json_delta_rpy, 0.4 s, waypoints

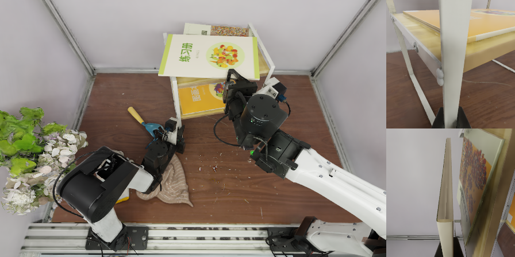R 379 -44 382, 99 12 -1, -1 -5 -100, 5. L 377 102 94, 91 -39 -17, -39 -92 1, 11. Camera 9 58 769, 47 0 -88, 1 -100 1

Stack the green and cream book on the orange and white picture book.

{"right": {"position": {"x": -6.8, "y": -20.4, "z": 15.1}, "rotation": {"roll": 1.9, "pitch": -1.5, "yaw": 1.0}, "grip": 0.00}, "left": {"position": {"x": 0.1, "y": 3.2, "z": -0.3}, "rotation": {"roll": 0.0, "pitch": 0.0, "yaw": 0.4}, "grip": 0.55}}
